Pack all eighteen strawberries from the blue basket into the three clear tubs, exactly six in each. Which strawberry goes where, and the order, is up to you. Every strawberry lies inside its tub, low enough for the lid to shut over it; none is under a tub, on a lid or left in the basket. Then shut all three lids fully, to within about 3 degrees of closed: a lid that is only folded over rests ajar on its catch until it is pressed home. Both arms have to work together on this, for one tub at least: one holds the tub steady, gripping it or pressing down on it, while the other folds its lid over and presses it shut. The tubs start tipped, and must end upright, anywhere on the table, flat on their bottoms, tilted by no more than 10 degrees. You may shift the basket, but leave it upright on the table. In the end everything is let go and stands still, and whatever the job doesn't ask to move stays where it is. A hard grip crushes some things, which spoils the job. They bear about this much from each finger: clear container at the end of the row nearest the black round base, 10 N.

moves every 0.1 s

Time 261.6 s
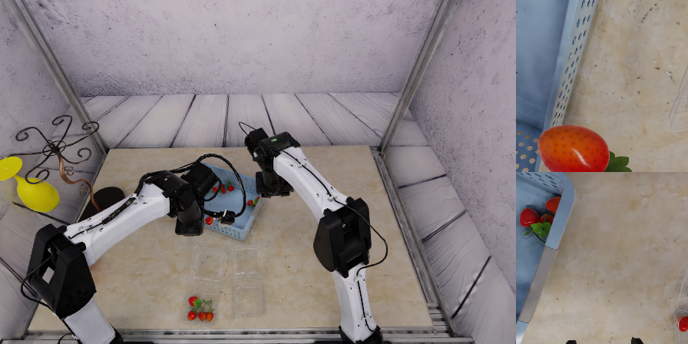C549 R511679385509597524600492498028 L454686360500597523496523403000

R476504524514528504500 L499507464491496499500
R477505524515528505500 L499507463491496499500
R477506525515528506500 L499507464491496499500
R477506524516527506500 L498507464491496499500
R476506525516527507500 L498507464491496500500
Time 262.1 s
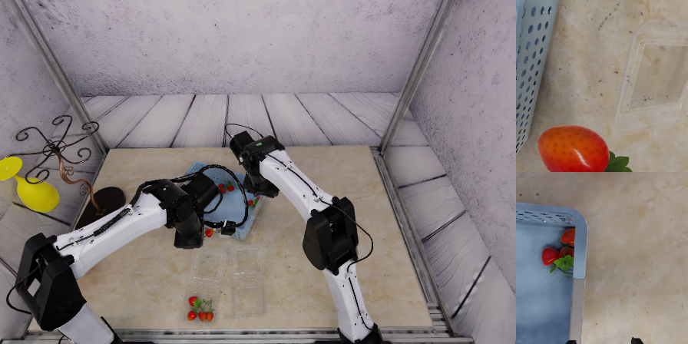C549 R504681389512594532595499467028 L455686350501598518500518402000

R477506525516527507500 L498507463491496500500
R477507525516527508500 L498507463491496500500
R478509524517527508500 L497506463491497501500
R479510523517526509500 L497506463491497501500
R479510522517526509500 L497507463490497502500
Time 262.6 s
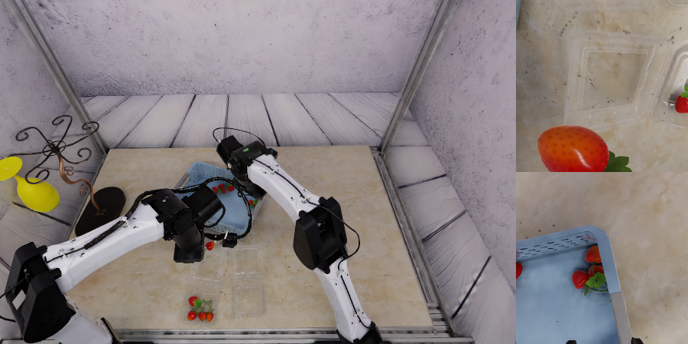C549 R497684393514590540580513442028 L457685339502599513502513401000

R479512522517526510500 L496508463490497502500
R480514521516526510500 L496507464490497502500
R480515521517525510500 L495507463491498502500
R479517521516522509500 L495506464491498503500
R480519521514519508500 L495506466491498503500
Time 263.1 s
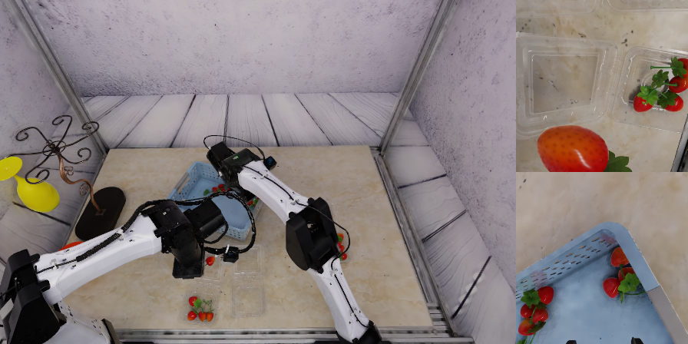C549 R491688397516586548559530425028 L458685328502600507503507400000

R483519518511514506500 L494507473492498503500
R485517517509510503500 L493508477493498503500
R486512516508506502500 L492507480494499503500
R487509515508504501500 L493506481495500503500
R488509512507502500500 L493506483495500503500
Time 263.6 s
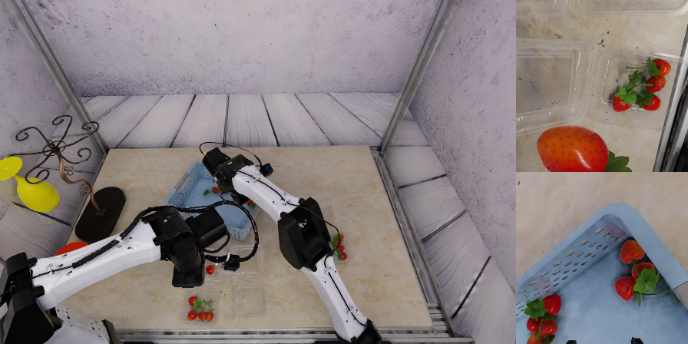C549 R488694399517585550551535421028 L458685323501600504503504400000

R488509512506502499500 L493506484495500503500
R488511511506501499500 L493507485495500503500
R488512511505501499500 L493507485495500503500
R491511509505501498500 L492507485495500503500
R492509509504501498500 L492507487495500503500
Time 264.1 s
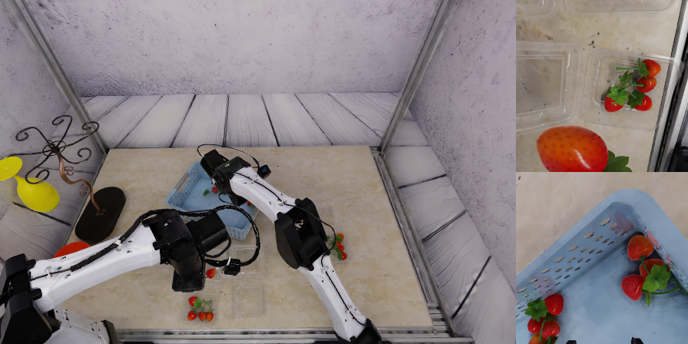C549 R487697400517585550550536422028 L459685321501600503503503400000

R493507509505501499500 L492506489496500503500
R493504508505501499500 L492506491496500503500
R494503507505501499500 L492506491496500503500
R495503506505501498500 L492506491496500503500
R495503507505501498500 L492506491496500503500
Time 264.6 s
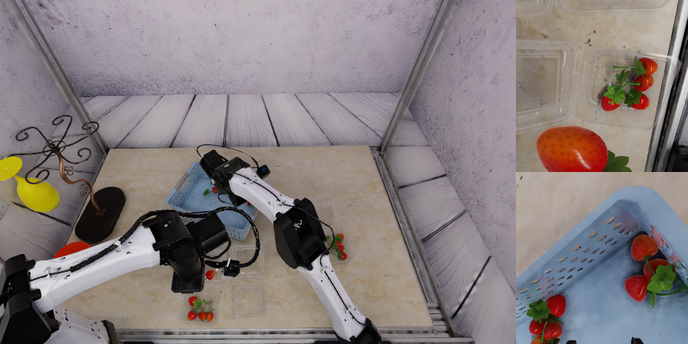C549 R486697401518584551550537422028 L458686320500600502503502400000

R495504506504501499500 L493505492496500502500
R496504505 L496503495
R498501503 L498502497
R499497503
R500496502
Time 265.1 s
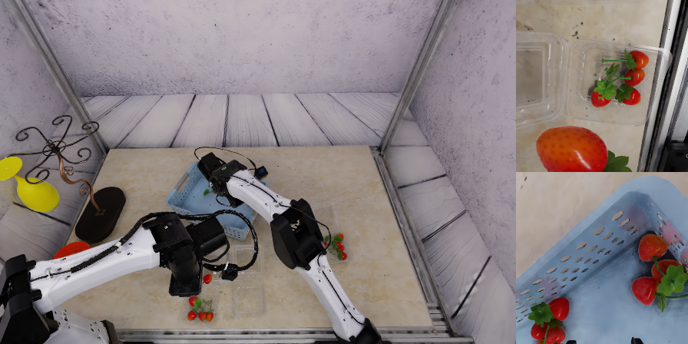C549 R485699403519582554550539423028 L457687318499600499503499400000

R500497500
hold
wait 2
R495501500498494497500 L501513500
R489501500497488495500 L501527500
R488502500496481492500 L502538500
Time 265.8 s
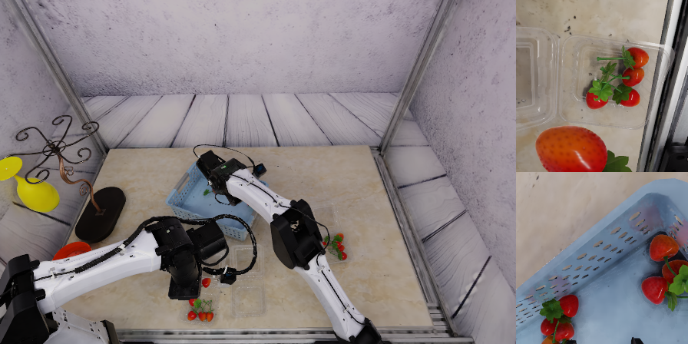C549 R483697404517581556554539426028 L455692317496600498503498400000

R489505498494477490500 L507540503
R491507497493474489500 L511540505503500497500
R491507498493472489500 L513542506503500497500
R490507498493471490500 L512542506502499497500
R490507498494471490500 L511541507502499497500
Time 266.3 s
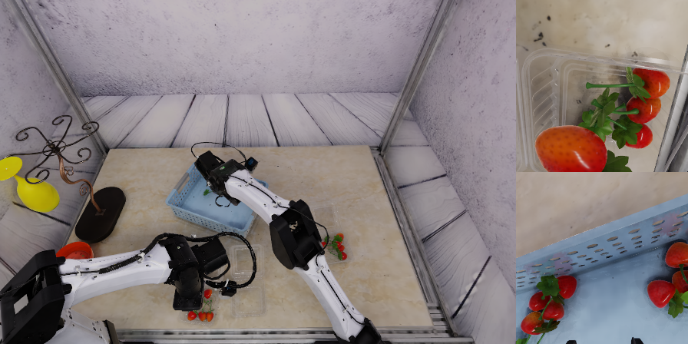C549 R480698404513583555577526442028 L454708316496600497502498400000

R490504499495471490500 L511535508503499496500
R490500500496471491500 L510530507503499497500
R490497501497471492500 L510519507502499497500
R490496500497471492500 L509512506502499498500
R490494500498470492500 L505509505
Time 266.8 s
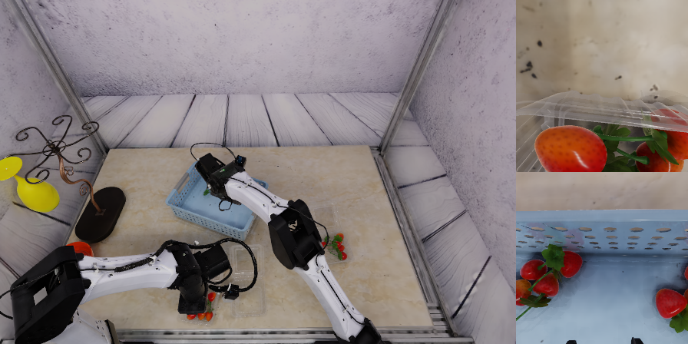C549 R478702403507585553595511470028 L456715316498600499502499400000

R490491501499470493500 L503508503
R490490501500470493500 L503507503501499500532
R490485502501471494500 L503507503501499500532
R490481503502471495500 L502507504501499500521
R490479504503471496500 L501508505
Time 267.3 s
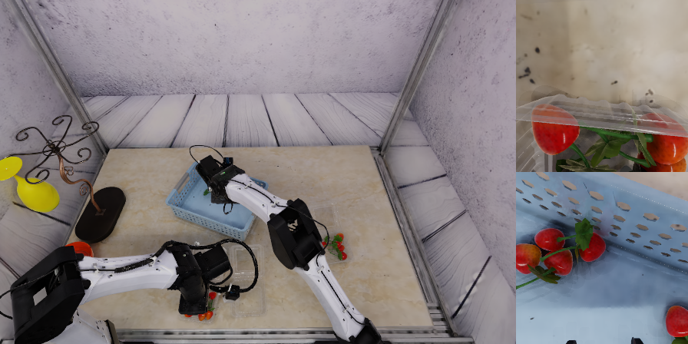C549 R475704403501586551600498502028 L457715316499600499502499400031

R490480504504471496500 L500508504
R490481504504471495500 L500507504
R489481504504470495500 L500499504
R488481504505470495500 L500492504
R489482503505470495500 L500481504
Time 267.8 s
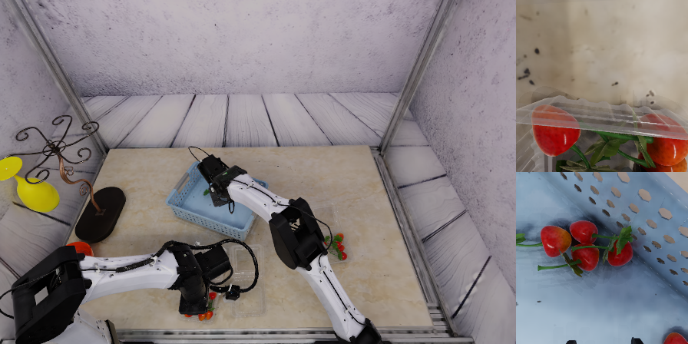C549 R473704403493586551593487534028 L457715316499600498502499400031

R490481503505471496500 L501469504
R489480503506473497500 L501456504
R490479504506474498500 L500447504
R490479504506478499500 L497450502
R490479504506479499500 L493451499
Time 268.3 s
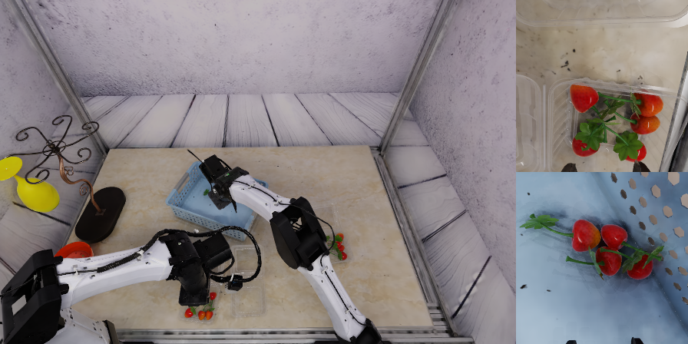C549 R470705404487585550578477559028 L459702318501600500502500400031

R491479503506480500500 L491455498499499503500
R492479502505482500500 L491457498500500503500
R493479502505484501500 L491463498
R492478504506482500500 L491472498
R491478503507478499500 L491479498
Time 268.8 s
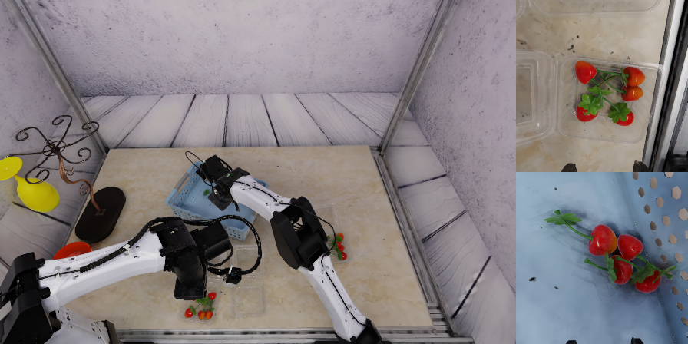C549 R469705404483585550563470571028 L459691317500600499502499400031

R489479503508475498500 L493484499
R489479503509473497500 L495486500
R488479503510472497500 L497487501
R488478503510471497500 L498487502
R488477503511471497500 L499489502
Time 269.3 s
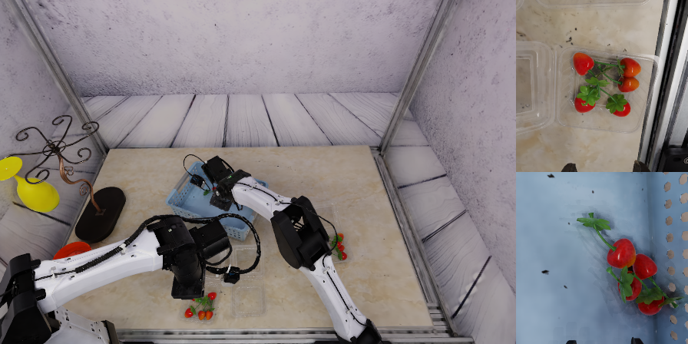C549 R467706404477584550537460584028 L458688317499600499502499400031

R488477504511471497500 L498494501
R488477503512471497500 L498498501
R487477503512471497500
R486477503510477499500
R485477503508483501500
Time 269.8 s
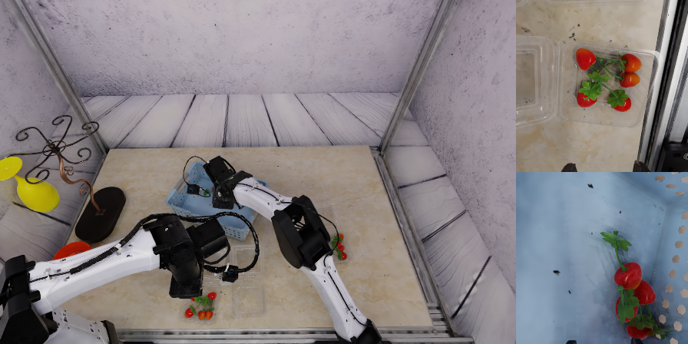C549 R465705405471582550507450586028 L457687317499600499503499400031

R484478503506487503500
R484478503505490504500
R486480503504492505500
R489485502502494505500
R490489500501495505500
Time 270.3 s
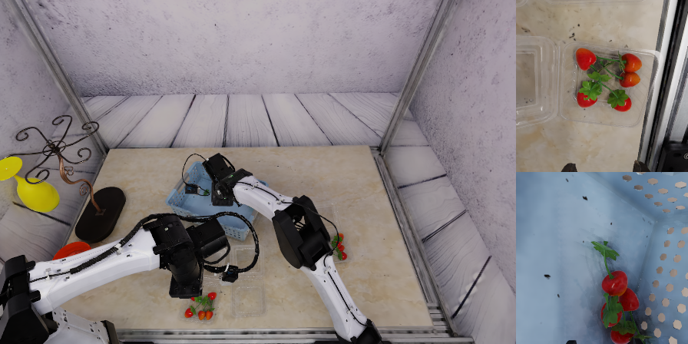C549 R463703406469580551501447584028 L457687317499600499502499400031

R491489500500495505500
R491489500500496505500
R491489500500496505500
R493492500500497504500
R496495500500498503500
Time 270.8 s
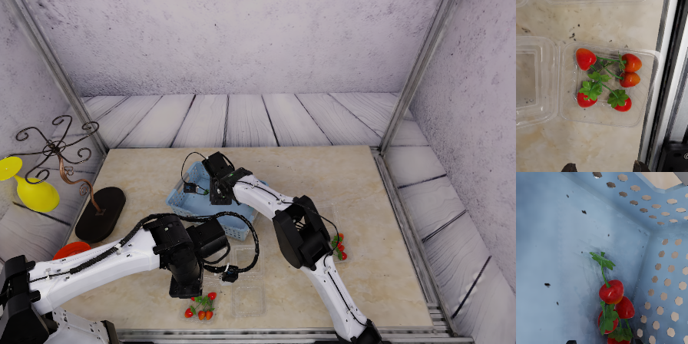C549 R461701406465579550500447585028 L457687317499600499502500400031

R497496500
R498496501
R499496501
R500497501
R500497501
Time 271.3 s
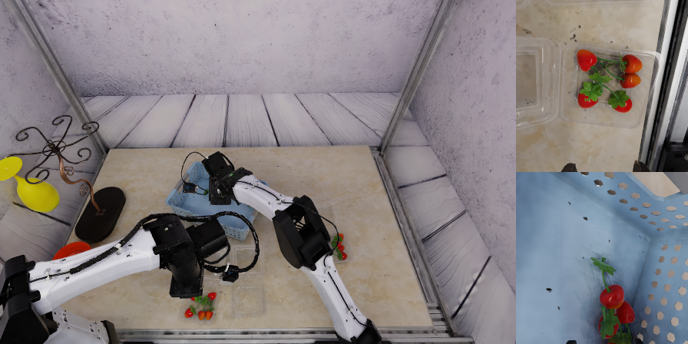C549 R460701405464579549500447585028 L457687317499600500502500400031

R501497501
R501498501
R501498500
R501498500
R501498500
R501498500
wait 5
R493506505
R485513511
R480522517
R480542517497500498500
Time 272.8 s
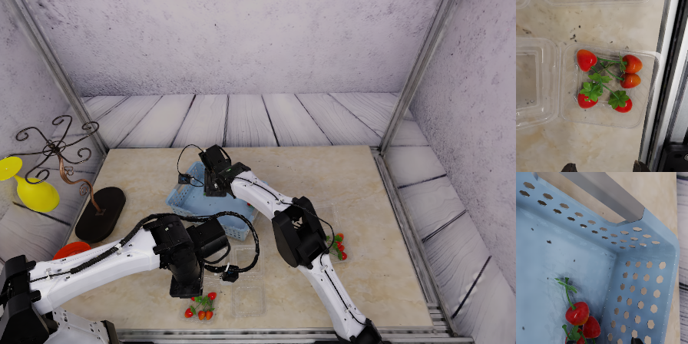C549 R455694412459573555503441581028 L457687317499600500502500400031

R488561510494500495500
R493566506492500494500
R496557504493500494500
R496546506495500496500
R499536503496500497500
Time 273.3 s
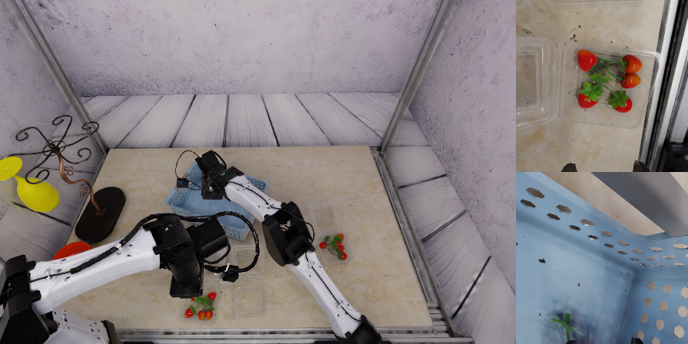C549 R451707416461575553502443582028 L457687317499600500502500400031

R501532499495500496500
R503531496495500496500
R502530496495500496500
R504532495495500496500
R504532495495500496500
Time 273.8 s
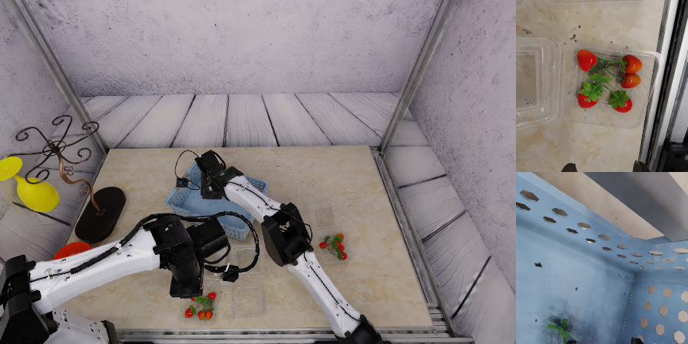C549 R451707417461575553502443582028 L457687317499600500502500400031

R503530496495500496472
R503525496496500497472
R502514497497500498490
R501504498
R501504498
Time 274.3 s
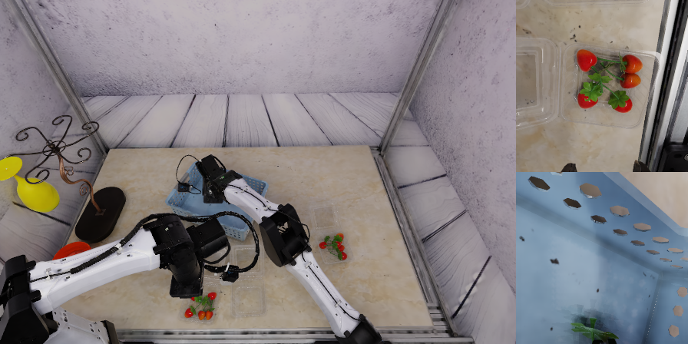C549 R452713416463577551501445583000 L457687317499600500502500400031

R501504498
R501504498
R501504498
R502497494
R503492490
R506482485
R509471481
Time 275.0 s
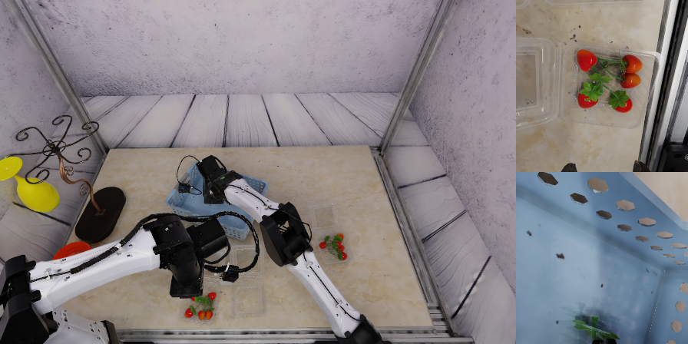C549 R453713415464579550500446584000 L457687317499600500502500400031

R511455477
R510437477
R507414482505500505500
R501417492508500507500
R503416492508500507500
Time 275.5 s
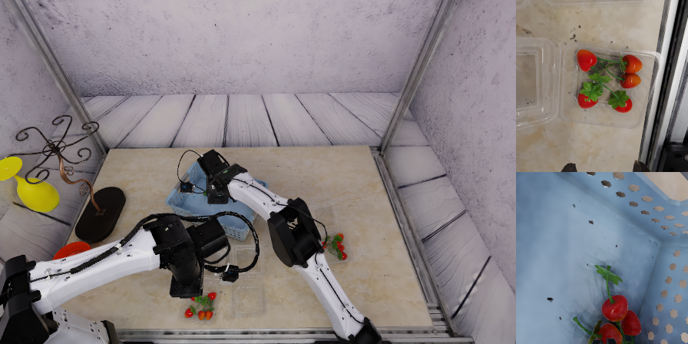C549 R458701406466582546498450587000 L457687317499600500502500400031

R502441494506501505500
R501459494505500504500
R498467498505500504500
R497467499506500504500
R496464501507500505500
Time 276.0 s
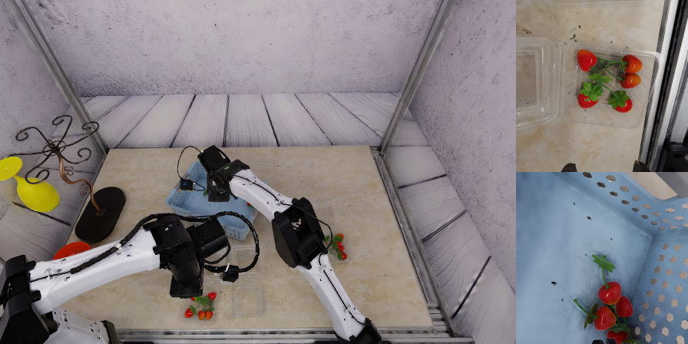C549 R460697405467583545497451587000 L457687317499600500502500400031

R495463502507500506500
R495466502507500505500
R496472504506501505500
R497484504504501503500
R499497503
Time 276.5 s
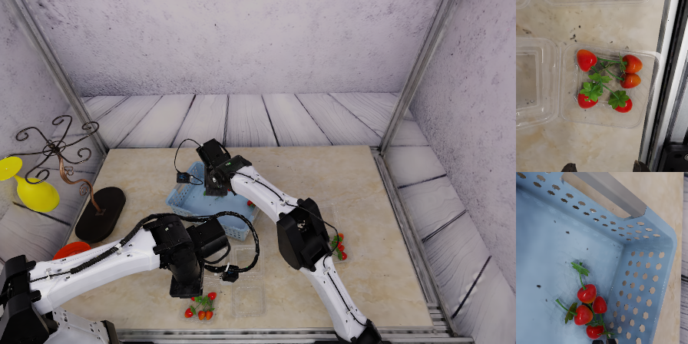C549 R458687405463578550500446584000 L457687317499600500502500400031

R500504502
R500505501
R500505500
R500505500
R500505500
R500505500
R500505500
R500505500
R500505500
R505512499497492499514
R509520497496485499508
R513526495495478500509
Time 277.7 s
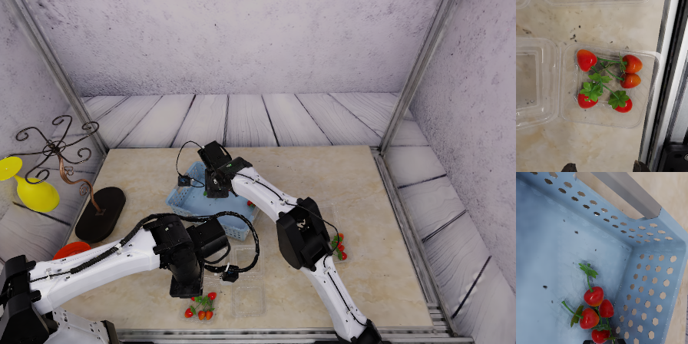C549 R459692404461580545494449586009 L457687317499600500502500400031

R517523496496474501500
R514513498498472505510
R509506498500470508507
R500506497501469510509
R494510496502469511505
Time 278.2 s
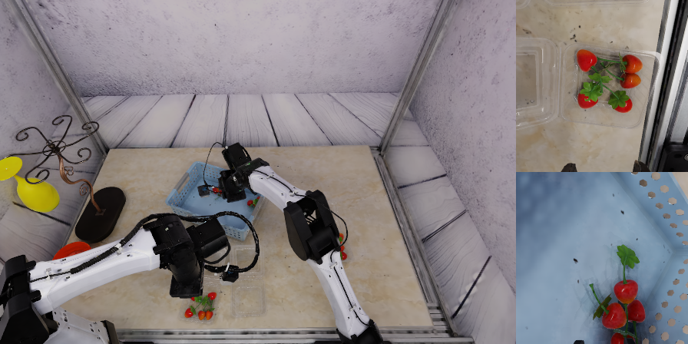C549 R466701404448580529472452583021 L457687317499600500502500400031

R487516497501469512508
R483525498500469511505
R480528501500476509500
R481526501499482507500
R483520499499488505500
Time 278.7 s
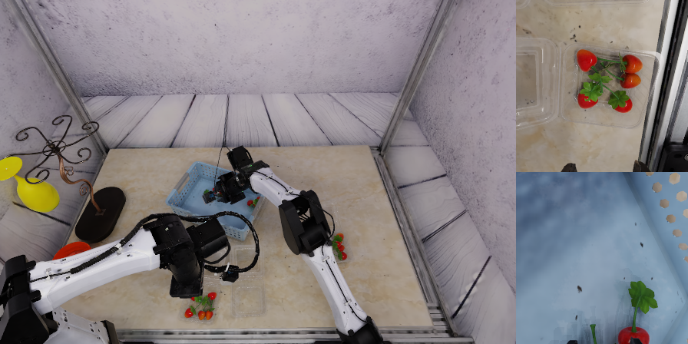C549 R460711407434574515456446572027 L457687317499600500502500400031

R485517500498492504500
R492511497498495502500
R495507495497496502500
R497503493497496501500
R497503493497496501500
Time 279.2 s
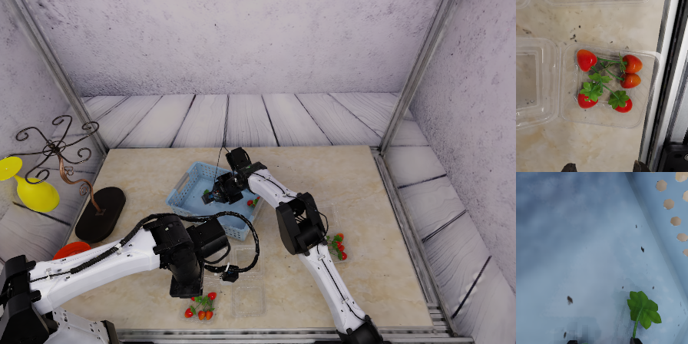C549 R458714409433573514455445570027 L457687317499600500502500400031

R497504493497496501500
R498505492496497501500
R499506492496497500473
R499504494497498500473
R500502496499499500490
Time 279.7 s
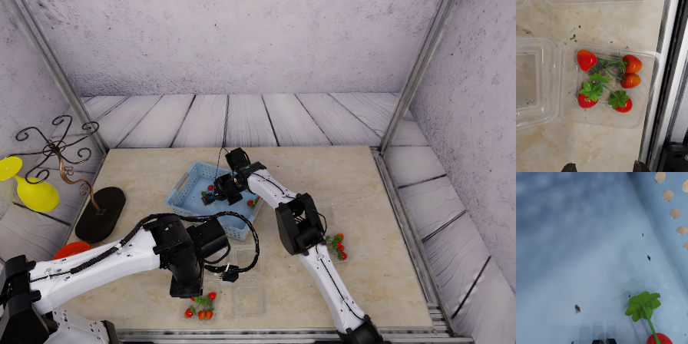C549 R458714408432572510454446570000 L457687317499600500502500400031

R500501498
hold
hold
hold
hold
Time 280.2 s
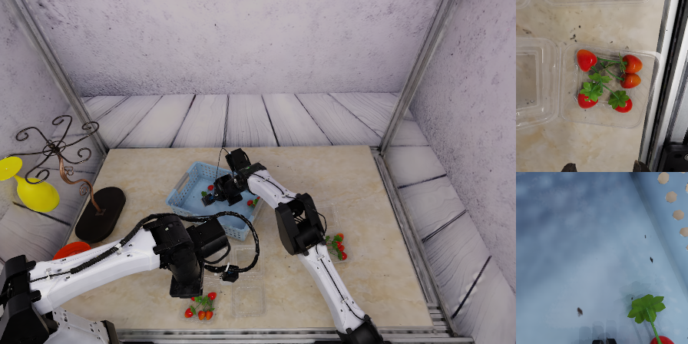C549 R458715407431572510454446570000 L457687317499600500502500400031

R505493497
R508487495
R513476492
R516466492
R519450491
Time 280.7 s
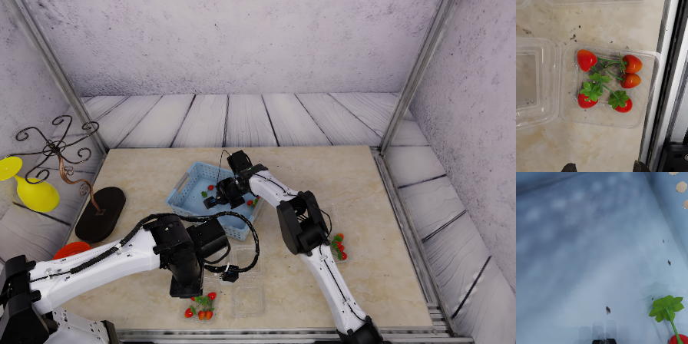C549 R460714402433574506452450572000 L457687317499600500502500400031

R520434492503501502500
R520421492505501503500
R521418491505501503500
R516440495504501502500
R511465497
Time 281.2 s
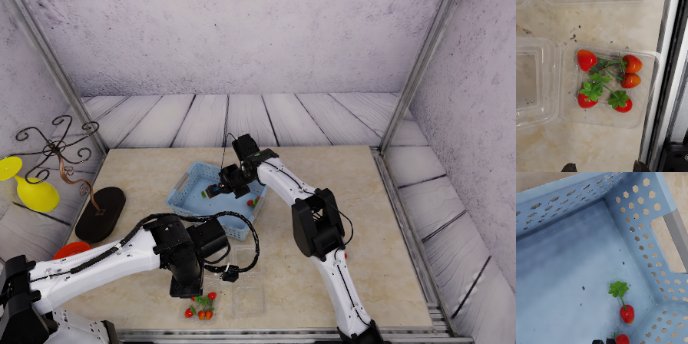C549 R465691398432572509453447570000 L457687317499600500502500400031

R507486500
R506492502
R505491504
R504490505
R504490505
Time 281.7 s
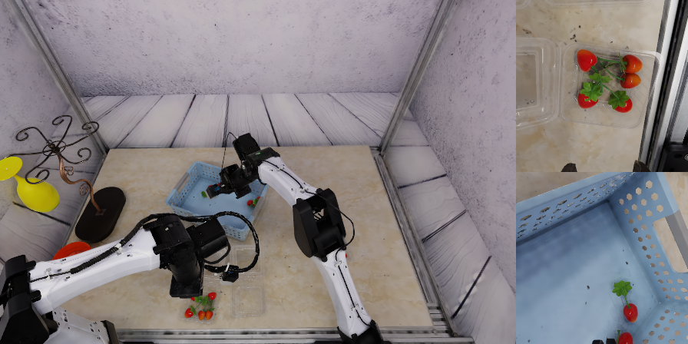C549 R466691397432573508452448571000 L457687317499600500502500400031

R503490505
R501489504
R499490502
R498490501
R498491501
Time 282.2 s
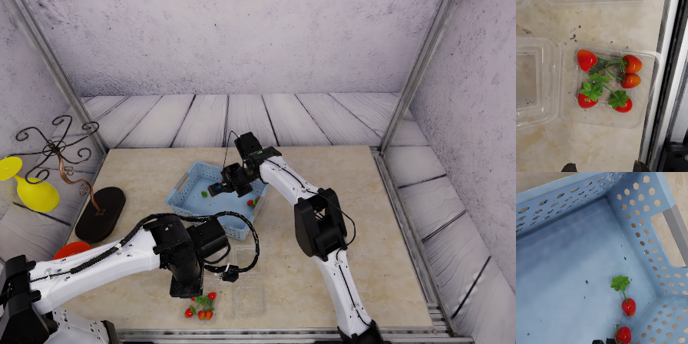C549 R467690398432573509453448571000 L457687317499600500502500400031

R498492501
R499495501
hold
hold
R499502499
R499502499
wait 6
R513502497497504499500
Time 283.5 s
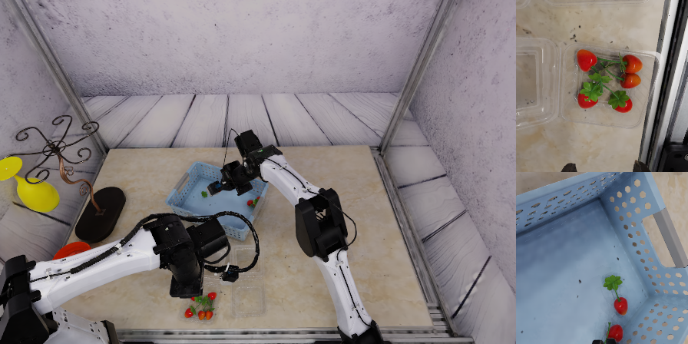C549 R467688398432572510453446570000 L457687317499600500502500400031

R526502495495509499500
R537501492492515498500
R542497496492520498500
R542497498492523498500
R540500497492524498500
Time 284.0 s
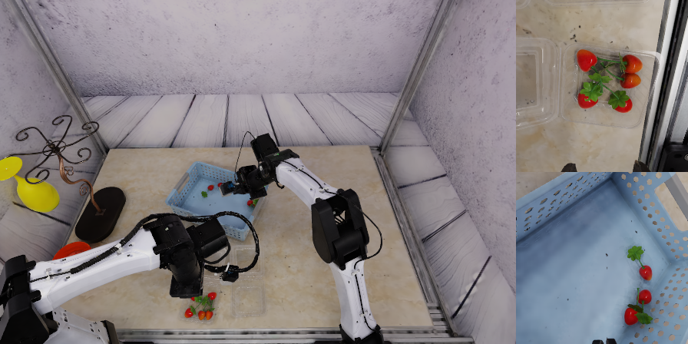C549 R481687393435575514466455582000 L457687317499600500502500400031

R539504494491525497500 L499500512500497499500
R539505492491526497500 L498500524500494498500
R538505490491526497500 L498500535501489496500
R538504488491526498500 L500500539503487494500
R536504486492525498500 L502500539504485492500
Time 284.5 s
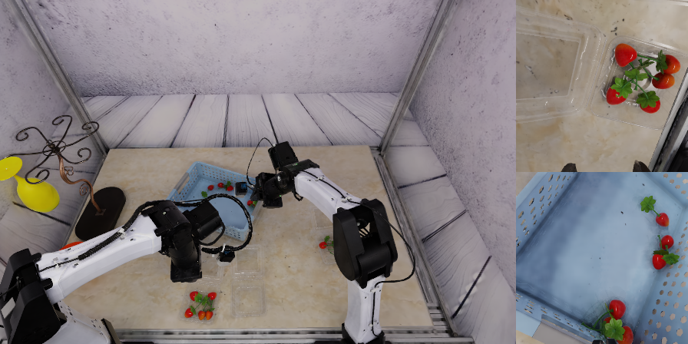C549 R495687386442578522490466593000 L455688328500600501517501401031

R535504483491525498500 L504499540504485491500
R532505479492524498500 L505499541504484491500
R530505477492524499500 L506500542504484491500
R528506475492523499500 L506500542505484490500
R527506474492523499500 L506500542505485490500
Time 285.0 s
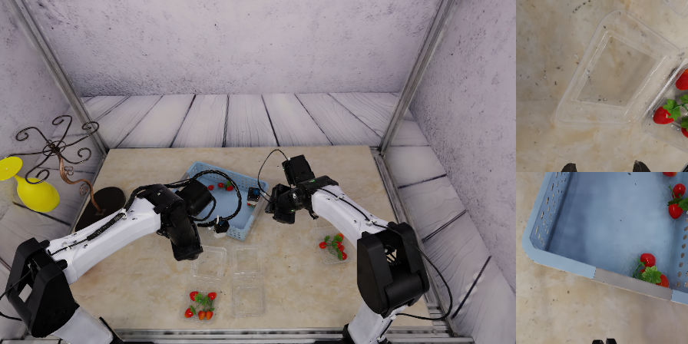C549 R506686374448580529515475596000 L453689343506600506537503407031

R524506473492522499500 L506499542505485490500
R523506471492521498500 L507499543505486490500
R519507469492520498500 L507499544506486490505
R518508467491519498500 L506499544506487490505
R514510463491517498500 L506499544506487490500
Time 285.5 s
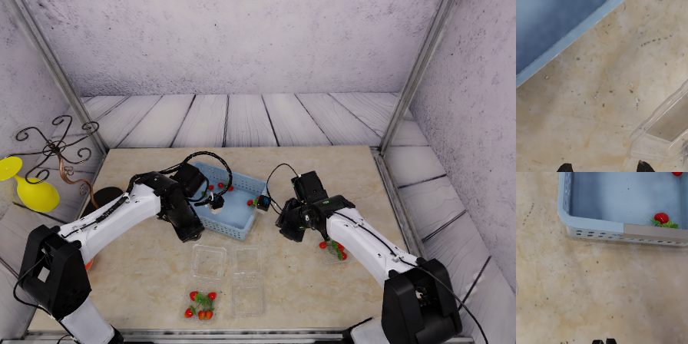C549 R513684361453582534535482592000 L452690359512598512554504416036

R512511462490516498500 L506499545506488490500
R509511460490515498500 L506499546506488490500
R507511460491514498500 L506499546507489490500
R504511460491512498500 L506499546507489491500
R502512461491511497500 L505499546507490491500
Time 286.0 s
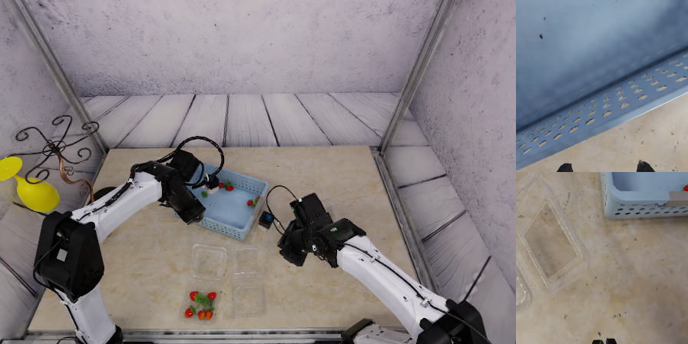C549 R513684345455583533546490588000 L451691375517597520567504425036

R498511463491509497500 L505500547507490491500
R496512464492508496500 L504501547507491490500
R494512465492506496500 L504502546507491490500
R493512466493505496500 L505503546508491490500
R490511468493505496500 L506503547508492491505
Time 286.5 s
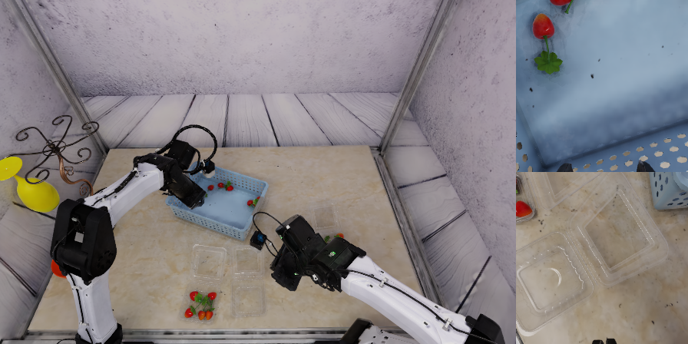C549 R507684329454585527546497589000 L450694391521594528576503435037

R488511469494504496500 L506504548508492491505
R488510474495504497500 L505504546508493491500
R490509479496504497500 L504504540508494491500
R493509485498504497500 L505502534507495492500
R498508493499504496500 L507499525506497493500
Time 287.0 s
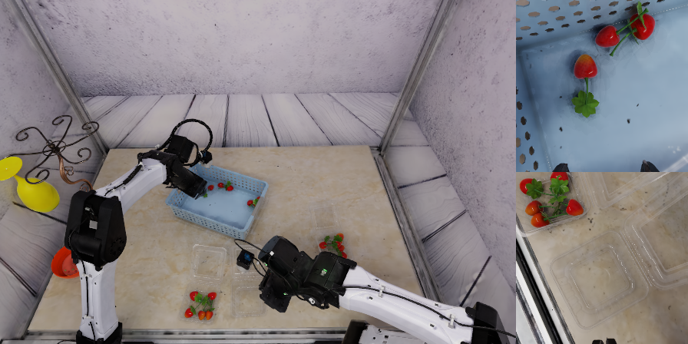C549 R500685317453586520543503590000 L449698404523591534581501441040

R501508498500505496500 L508497523506498494500
R502508502501505496500 L507498520505499495500
R502508502501504496500 L505499521504499496500
R502508502501503496500 L504501520503499496500
R502508503501503496500 L504502517503499497500
